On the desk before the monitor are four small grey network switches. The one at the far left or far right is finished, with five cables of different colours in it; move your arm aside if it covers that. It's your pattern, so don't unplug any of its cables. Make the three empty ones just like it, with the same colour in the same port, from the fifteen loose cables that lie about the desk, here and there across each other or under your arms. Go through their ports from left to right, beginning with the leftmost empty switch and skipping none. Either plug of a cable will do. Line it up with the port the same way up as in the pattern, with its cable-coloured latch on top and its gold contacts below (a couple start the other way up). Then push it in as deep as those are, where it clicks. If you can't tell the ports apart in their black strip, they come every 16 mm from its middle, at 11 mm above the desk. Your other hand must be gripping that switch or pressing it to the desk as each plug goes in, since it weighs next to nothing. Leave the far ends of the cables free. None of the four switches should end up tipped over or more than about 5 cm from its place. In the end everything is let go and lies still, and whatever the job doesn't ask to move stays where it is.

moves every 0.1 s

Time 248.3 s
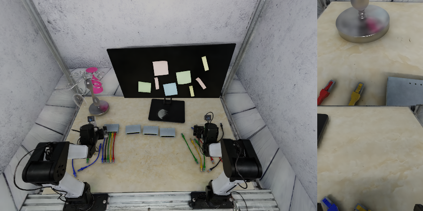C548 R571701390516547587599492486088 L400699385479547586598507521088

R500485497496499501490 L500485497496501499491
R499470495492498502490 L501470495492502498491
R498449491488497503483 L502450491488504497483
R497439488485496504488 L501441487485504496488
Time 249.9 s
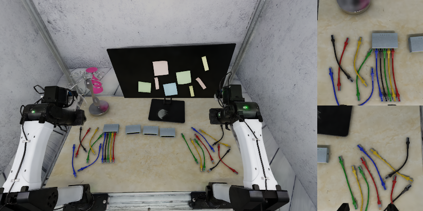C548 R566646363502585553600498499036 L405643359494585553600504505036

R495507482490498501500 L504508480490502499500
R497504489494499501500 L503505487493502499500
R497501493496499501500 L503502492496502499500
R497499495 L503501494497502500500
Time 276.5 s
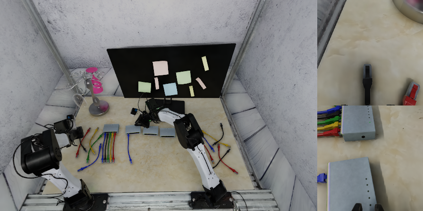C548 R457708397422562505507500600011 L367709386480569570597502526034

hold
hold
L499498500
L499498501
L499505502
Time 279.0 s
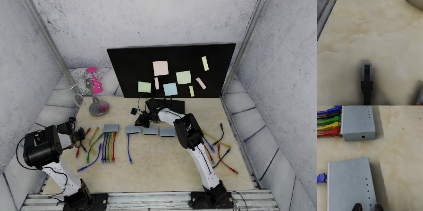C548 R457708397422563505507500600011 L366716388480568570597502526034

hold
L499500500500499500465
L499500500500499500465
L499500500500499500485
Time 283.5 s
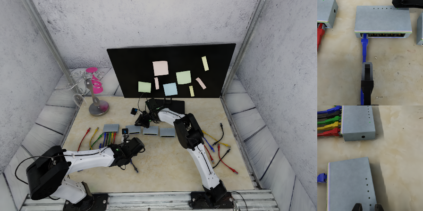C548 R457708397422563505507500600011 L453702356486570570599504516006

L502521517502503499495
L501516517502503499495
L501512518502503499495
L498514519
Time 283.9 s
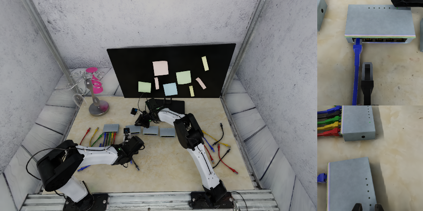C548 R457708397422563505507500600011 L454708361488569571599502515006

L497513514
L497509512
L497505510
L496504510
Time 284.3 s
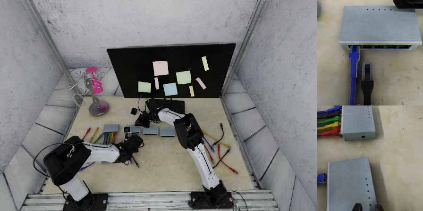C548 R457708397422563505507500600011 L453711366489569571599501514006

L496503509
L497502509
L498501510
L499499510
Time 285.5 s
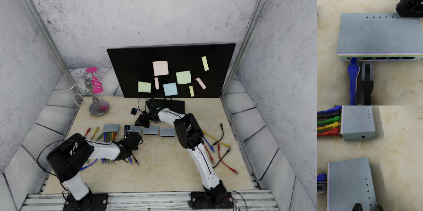C548 R457708397422562505507500600011 L453712370489569572599502513006

hold
L498501498
L499501499
hold
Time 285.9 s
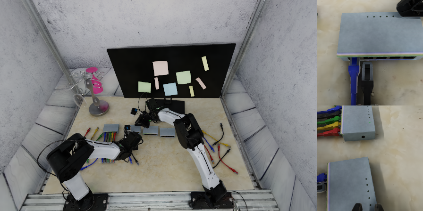C548 R457708397422562505507500600011 L453713370489569571599503513006

hold
hold
hold
R490502498 L501502501502499500495
R480505496 L502505501505499500495
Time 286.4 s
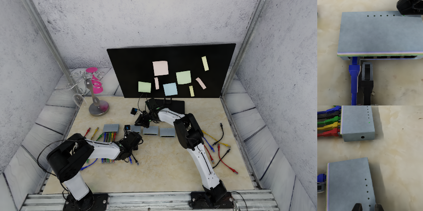C548 R457708397422562506507500600011 L452713370488569571599503513006

R481505496 L501505501505498500495
R481509495 L500503501504498500495
R484510497 L498501499503498500495
R486510501 L498501498
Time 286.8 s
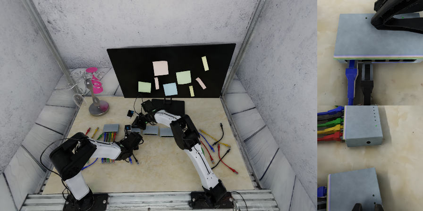C548 R451711395423563504506501600011 L453714371488568572599502514006

R490507502 L498502497
R493506499 L497502498
R496509495 L497503499
R498511493 L497503500
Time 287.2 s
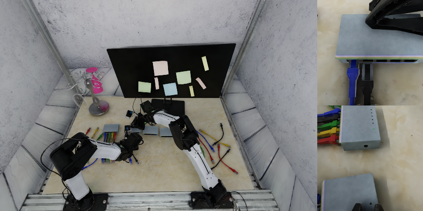C548 R450712396422562506507499600011 L453714371488567573599502514006

R500513491 L498502502
R502515489 L499500502
R503515488498500498500 L499500502
R504515488497501497500
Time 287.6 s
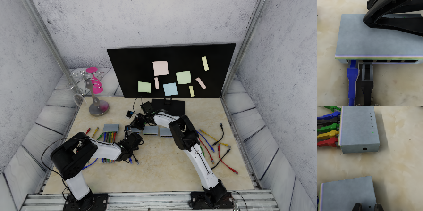C548 R449712396420559507507497600011 L453714371488567573599502515006

R504515488496501496500
R504515488496501496500
R504515488496500495500
R504515488496500495500
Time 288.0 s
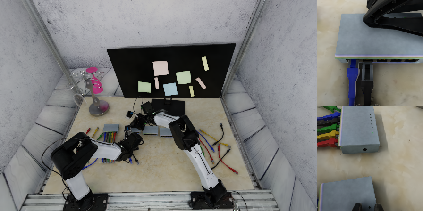C548 R449712396419559508507496600011 L453714371487567573599503515006

R504515489496500495500
R504514489496500496500
R504514489495500496500 L500499503
R504514490495500496500 L500499505
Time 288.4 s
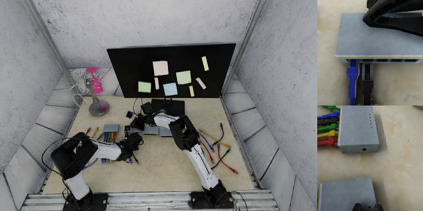C548 R449712396420559510508494600011 L453714371487567573599503515006

R504514490494500496500 L500499505
R504513490494500496500 L500498504
R504513490494499496500 L502497504
R504513490494499496500 L502497503
R504513491494499496500 L502497503
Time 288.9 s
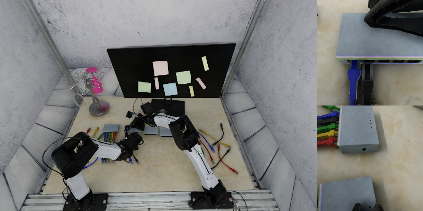C548 R449712396420559510508494600011 L452715372487567573599503515006

R504513490494499496500 L501497503
R504513491494499496500 L501498502
R504513491494499496500
R504513490494499496500
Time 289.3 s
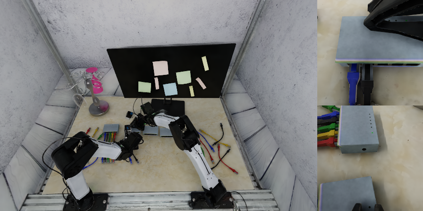C548 R449712396420559510508494600011 L452714372487567573599503515006

R504513490494499497500
R504513490494499497500
R504513490494499496500
R504513490494499496500
R504513491494499496500 L501500501
R504513490494499497500 L501500502
R504513490494499497500 L501499503
R504513490494499496500 L501499504
R504513491494499496500 L501499506
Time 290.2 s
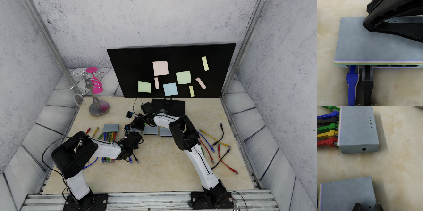C548 R449712396420559510508494600011 L452714373488567573599502514006

R504513490494499496500 L500499507
R504513490494499496500 L499499508
R504513490494499496500 L499499508
R504513490494499497500 L499499506
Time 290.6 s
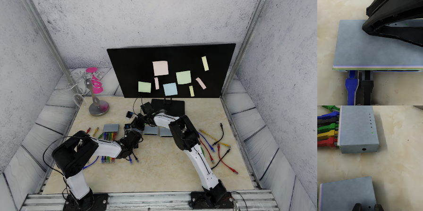C548 R449712396420559510508494600011 L452714374488568573599502514006

R504513491494499496500 L499499505
R504513491494499496500 L500500503
R504513490494499497500 L500500503
R504513490494499497500 L500500503
R504513491494499496500 L500500503
R504513491494499496500 L500499503
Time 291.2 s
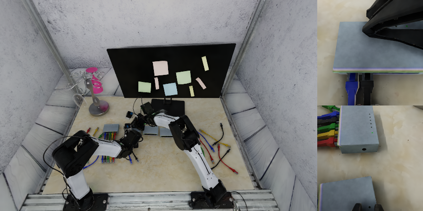C548 R449712396420559510508494600011 L452714375488568573599503514006

R504513490494499497500 L500499503
R504513491494499497500 L500499503
R504513491494499497500 L500499503
R504513491494499497500 L500499503
R504513491494499497500 L500499502
R504513491494499497500 L500499503
R504512491494499497500 L500499501501500500514
R503511491494499497500 L500500500501500500510
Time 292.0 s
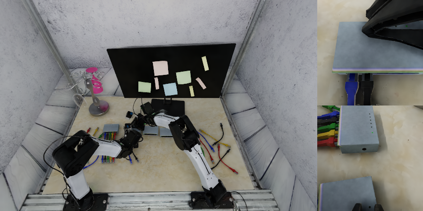C548 R449712396420559510508494600011 L452714375488568573599503514007

R503508492494499497500 L501499499501500500511
R503506492494499497500 L502499496
R502486496494499497500 L501488493
R500466501495499497500 L500477491
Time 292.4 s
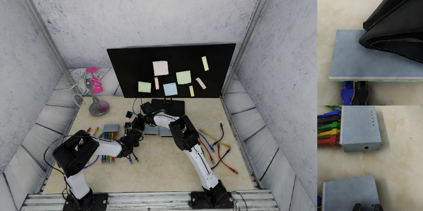C548 R450712394422562507508499600011 L453713377489566574599501514018

R507453501496505498500 L497471492499504502500
R513441505501510502500 L496467494499508502500
R522434509506514505500 L495476496498515502500
R527426512510517507500 L495486497496521503500
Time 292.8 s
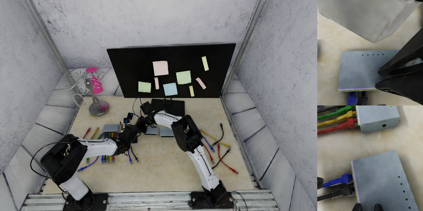C548 R456712387430572502513510599011 L453703378493563577600499510018

R514428522514513511500 L497496494495519503500
R502435530516509513500 L502503489496515503500
R505439530517509513500 L504504490496518502500
R517441524517512512500 L502502493497522502500
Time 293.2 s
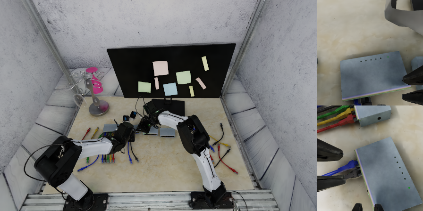C548 R464707384434575508525511596011 L451701380503565576600502494018

R529437521517515511508 L498499498498526501500
R516431529519512513508 L502496497499521500500
R502433536520508515505 L508498492499517499500
R506439533519509514500 L510499491498519499500
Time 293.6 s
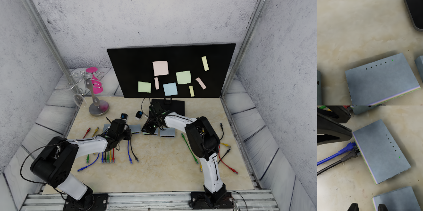C548 R472703382436575515533509594018 L448700383511565575598504482018

R519446525517512512500 L507499495498524499500
R531444521517515511500 L502499500499527499500
R533439525520517512508 L503498502499530499500
R532439527521518512508 L509498502500533498500
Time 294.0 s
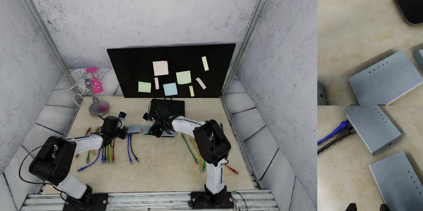C548 R484702378441577523546509589024 L445700387527565571592504462018

R532444526520518512509 L513500502500534498500
R533447526519518511505 L513503499499535498500
R534450526519517511506 L512506497497535498496
R534451526520517510500 L511506495497535498500
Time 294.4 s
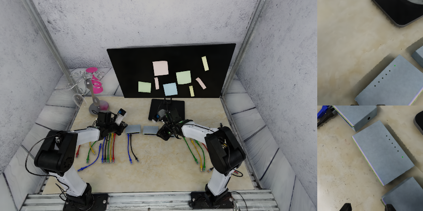C548 R497701376446578532558507581032 L445700393542564564581505442017

R534453525520517510500 L511507493496534497500
R534456524520517509500 L511509490496534497500
R534458525520518509500 L511511488495534497500
R534461525520518509500 L510512486495534496500
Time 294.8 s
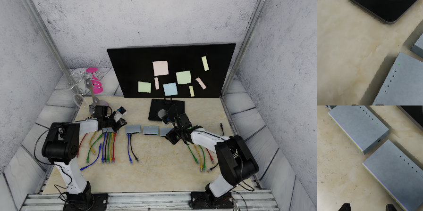C548 R512703372455579541571505570033 L444702399559564550560508420015

R534464526520518508500 L510512484494534496500
R534467526520517508500 L510512482493534495500
R533470527521517507500 L511509477493526495500
R532472528521517507500 L512504473492518494500
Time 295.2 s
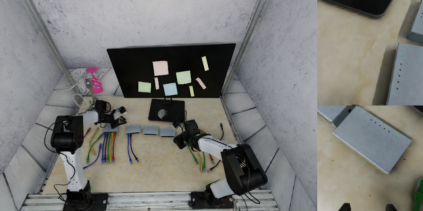C548 R524707369463580547581504559033 L443705403568564536540510409015

R519466532522512507500 L512501469491511494500
R515466535522511507500 L512498475492507494500
R513466536523511507500 L511497480493505494500
R515469534522511507500 L510497482493504494500
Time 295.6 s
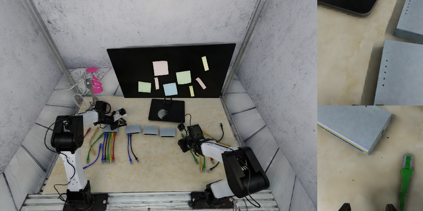C548 R532712367469581550587502550033 L444706399570565530533507406015

R511466535522509506500 L509497484493503495500
R507462538523508506500 L507498487495502496500
R505461540523507506500 L504498492497501498500
R505463538522507506500 L503499495
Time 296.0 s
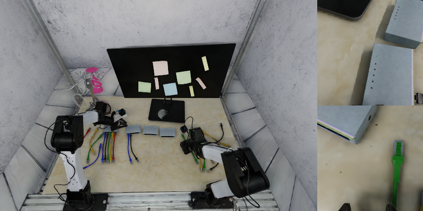C548 R536716365473581553590501544033 L445705396574563525532502405015

R505464538522507506500 L502499497
R504465537521506506500 L501499498
R504466537521506506500 L501498499
R504467537520506506500 L500498500
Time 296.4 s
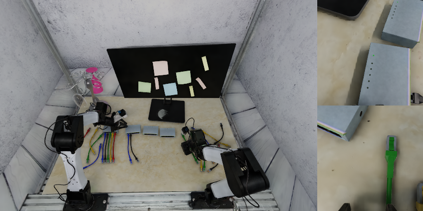C548 R538717365475580555591501540033 L446706395574563524531500405015

R503467537520505506500 L500497501
R502465537520504505500 L500497502
R501465535519503505500 L500498502
R500465534518503505500
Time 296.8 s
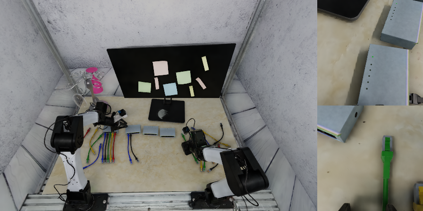C548 R538717366475579557592501539033 L446705395574563525531501405015

R500465534518503505500
R500465534518503505500
R500465534518503505500
R499466532517502505500
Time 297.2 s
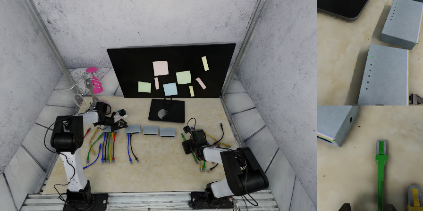C548 R540716368476577559593500537033 L446705395574563525531501405015

R497468529516501504500
R496471525514500503500
R496475520512500502500
R497482514508500502500
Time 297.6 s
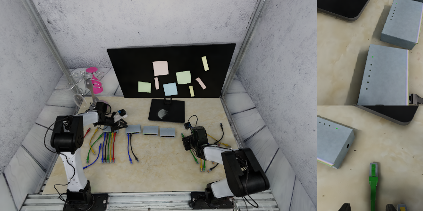C548 R539710373475570567593499536033 L446705395574563525531501405015

R498491507505500501500
R499497503
hold
R500502498
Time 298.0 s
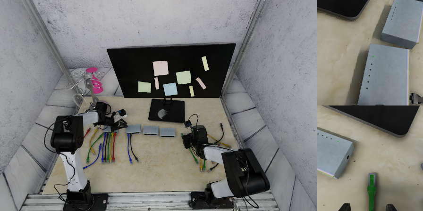C548 R539708375474567570593498536033 L446705395574563525531501405015

R500503498
R500503498
R500503498
R500503498
R500503498
R500503498
R500503498
R500511500
R500518501498502500500
R501522502
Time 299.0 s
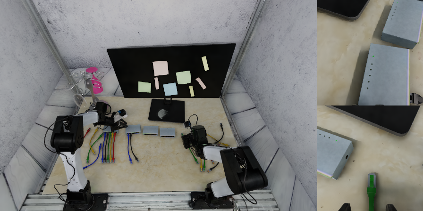C548 R539711376475568569594499535033 L446705395573563525531501405015

R501521501
R500514502
R500511503
R500510503
